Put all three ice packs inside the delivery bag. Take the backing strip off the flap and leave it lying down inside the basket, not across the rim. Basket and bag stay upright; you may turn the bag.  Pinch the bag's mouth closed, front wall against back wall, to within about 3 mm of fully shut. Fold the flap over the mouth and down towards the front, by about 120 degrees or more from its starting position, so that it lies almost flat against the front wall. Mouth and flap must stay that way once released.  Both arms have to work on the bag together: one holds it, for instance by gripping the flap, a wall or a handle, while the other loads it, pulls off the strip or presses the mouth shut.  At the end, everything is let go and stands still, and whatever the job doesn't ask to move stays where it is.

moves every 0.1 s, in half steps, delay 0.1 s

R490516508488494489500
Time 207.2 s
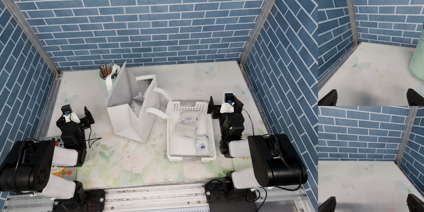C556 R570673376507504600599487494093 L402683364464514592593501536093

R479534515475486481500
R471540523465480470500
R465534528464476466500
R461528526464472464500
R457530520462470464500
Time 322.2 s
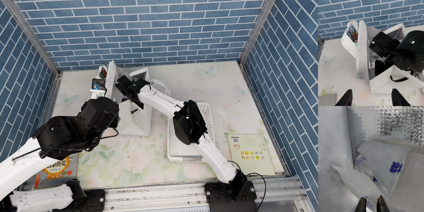C556 R459704370467594505594533496013 L456633339498549587600509497053

R500510494498500500495
R500506494496500500495
R498504494496500500495
R498504494
R498504492
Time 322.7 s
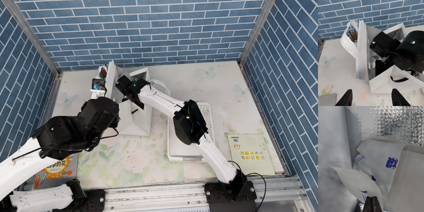C556 R460704370468594506594533496000 L456633339498549587600509497053

R498504492
R498504492
R498504492494500500506
R498504492
R498504492
R498504494
R498504494
R498504494
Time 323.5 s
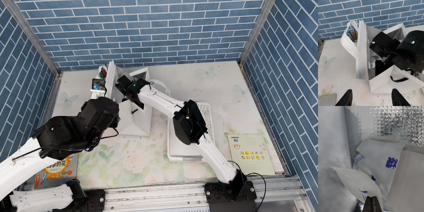C556 R460704370468595506595532496000 L456633339498549587600509497053

R498504494
R498504494
R502498490494500500500
R507490486492500498500
R502480490494500500500
R498470494496498502500
R498470494496498502540
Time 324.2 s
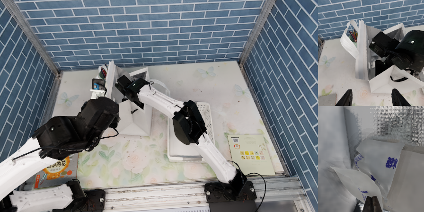C556 R460704370469595505595531495000 L456633339498549587600509497053

R498470494498500504540
R500470494500500504538
R502470498500500502516
R502468500502500504508
R502470498
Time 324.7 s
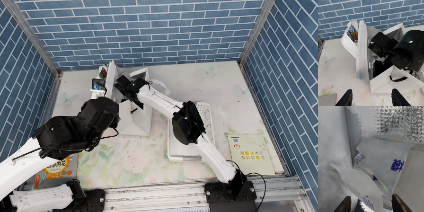C556 R459704369468595503595532495053 L456633339498549587600509497053

R504470500
R504472500
R504472500
R504474500
R504474506502508500500
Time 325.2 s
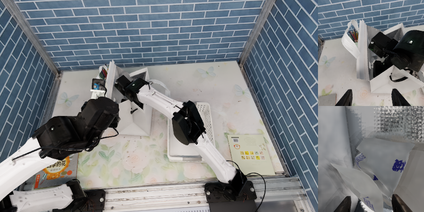C556 R459704369468595503595532495053 L456633339498549587600509497052

R503474514504516500500
R503474520506522500500
R501474526508524502500
R495472528508522504500
R491472532510522504500
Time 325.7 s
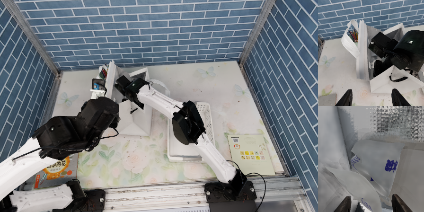C556 R460704370470595504595530488053 L456633339498549587600509497052

R491472530510516506500
R491472526510512506500
R491472524510508506500
R489472522510506506500
R489472522510504506500
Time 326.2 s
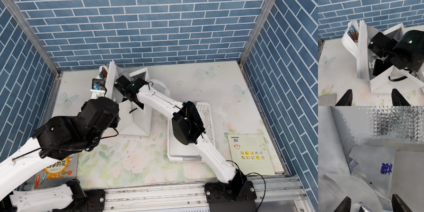C556 R460704371471596506594529482053 L456633339498549587600509497052

R489472522510504506500
R489472520508504506500
R491474516508502506500
R493474512508500506500
R494476508506500504500
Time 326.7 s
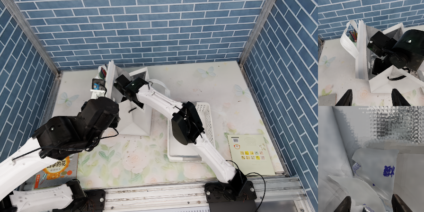C556 R459704372470595508593530480053 L456633339498549587600509497052

R494478508506498504500
R490476510508498506500
R483476511508498510500
R479476511509498512500
R482478509507498512500
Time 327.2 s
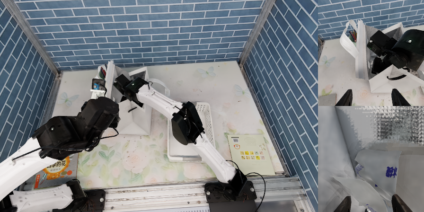C556 R458703373469595510593532481053 L456633339498549587600509497052

R486482503506498508500
R488484501506498508500
R488484501506498508500
R490484504506498508500
R492486502504496506495
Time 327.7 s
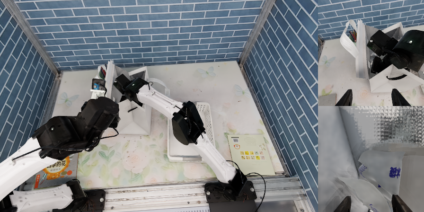C556 R458703374467594512592535481053 L456633339498549587600509497052

R492486502504496506495
R492486502504496506494
R492488502502496504494
R494488502502498504494
R494488502502498504494
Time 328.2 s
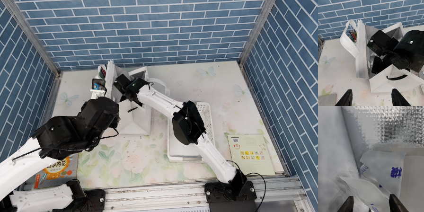C556 R457703374466593512592535481045 L456633339498549587600509497052

R494488502502498504494
R494490500502498504494
R494490500502498504494
R494490502502498502494
R496490502502498502494
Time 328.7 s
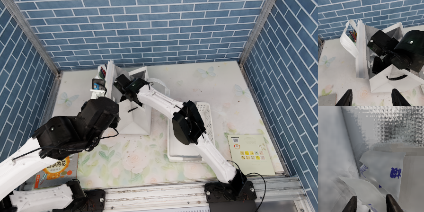C556 R457703374466593512592535482037 L456633339498549587600509497052

R496490502502500502494
R496492502500502502494
R498492500500502502494
R500492498498502502494
R500496498498502500494
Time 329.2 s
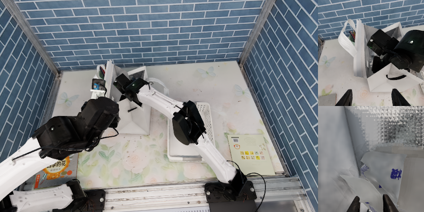C556 R457702375465593513592537484028 L456633339498549587600509497052

R502496496498502500494
R502496496498502500494
R504502494496502498494
R504502494496502498494
R504502494496502498494
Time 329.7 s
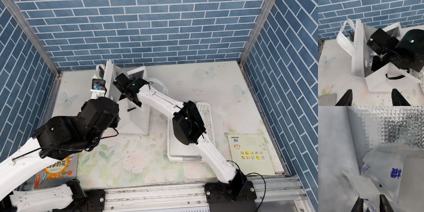C556 R456701375464592514591538484020 L456633339498549587600509497052

R504504494496502498494
R504504494498500498494
R504504494498500498495
R504504496498500498495
R504504496498500498495
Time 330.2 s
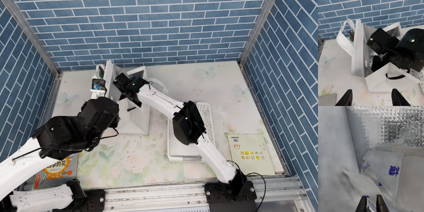C556 R456701375464592514591538483012 L456633339498549587600509497052

R504504496498500498495
R502504496498500498495
R502504496498500498495
R502504496
R502504496
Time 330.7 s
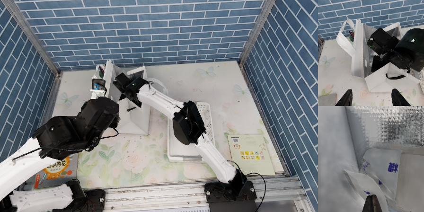C556 R456701375465593514591537483000 L456633339498549587600509497052

R502504496
R502504496500498500507
R502504498
R502504498
R502504498
R502504498
R502504498
hold
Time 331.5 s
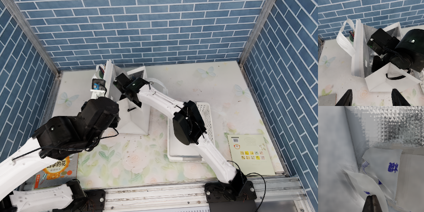C556 R456701375464592514591538483000 L456633339498549587600509497052

hold
hold
R508496494496500494540
R514492491494500492540
R519494489495500488529
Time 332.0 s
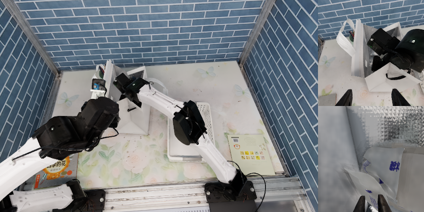C556 R456700374464592513591538483028 L456633339498549587600509497052

R520506493495502486508
R514512501497502488500
R504518506496502490500
R502526506498500490500
R504532504498500490500
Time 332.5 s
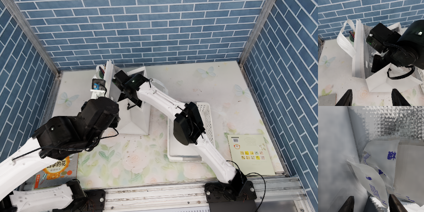C556 R457696373466593511592536483045 L456633339498549587600509497052

R510536498496500490500
R508532502498502492500
R506532504498502492500
R506530504498502492500
R504524506500502494500
